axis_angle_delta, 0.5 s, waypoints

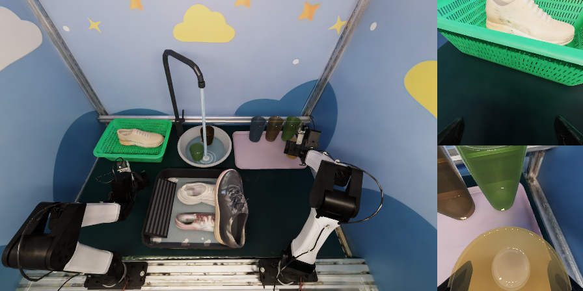R 502 -456 90, 70 -18 -69, -25 -97 0, 81. L 365 335 57, 84 26 -47, 30 -95 2, 96. Camera -59 -40 794, 63 -3 -77, -2 -100 2

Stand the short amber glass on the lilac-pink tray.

right position: -0.1 -0.4 -1.9; rotation: -0.31 -0.06 -0.95 1.7; gripper: 7.6
left position: 0.0 0.0 0.0
